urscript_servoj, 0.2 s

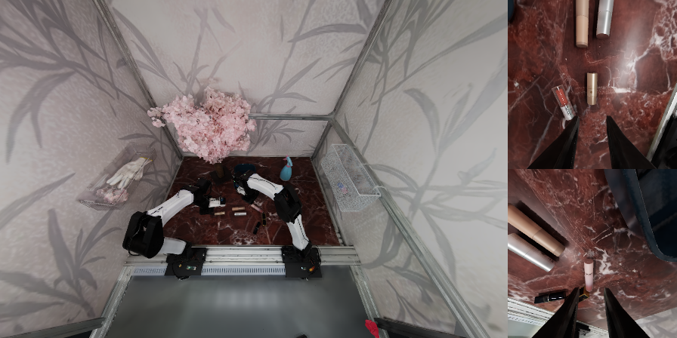R joints 45 121 101 -74 6 -9, 287 -45 79, 2 -14 -99, 81 -57 9, 36. L joints -16 81 51 -53 14 64, 225 196 77, 4 -25 -97, -99 -14 0, 37. Camera -131 -36 899, 64 -2 -77, -1 -100 2
servoj([0.7920, 2.1109, 1.7548, -1.2963, 0.1091, -0.1657]) # right
rq_move(155) # right
servoj([-0.2851, 1.4139, 0.8893, -0.9308, 0.2366, 1.1215]) # left
rq_move(152) # left

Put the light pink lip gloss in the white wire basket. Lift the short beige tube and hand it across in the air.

servoj([0.7922, 2.1170, 1.7580, -1.3129, 0.1143, -0.1608]) # right
rq_move(154) # right
rq_move(151) # left
